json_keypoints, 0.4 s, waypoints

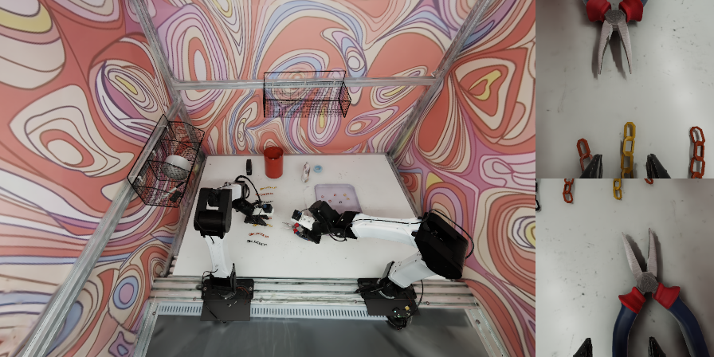R 210 -4 58, 23 53 -82, 92 -40 0, 38. L 279 160 30, -18 -68 -71, -96 26 0, 31. Camera -154 115 880, 63 3 -78, 0 -100 -4
{"right": {"points": [183.1, -67.3, 156.6, 184.1, 7.5, 58.5, 236.8, -15.6, 58.3]}, "left": {"points": [300.8, 241.4, 115.4, 254.0, 166.9, 29.8, 303.3, 153.5, 29.8]}}

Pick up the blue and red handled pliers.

{"right": {"points": [169.8, -56.4, 153.7, 181.0, 17.8, 55.4, 232.2, -14.3, 55.5]}, "left": {"points": [300.9, 241.3, 115.3, 254.3, 166.9, 29.8, 302.8, 153.6, 29.7]}}
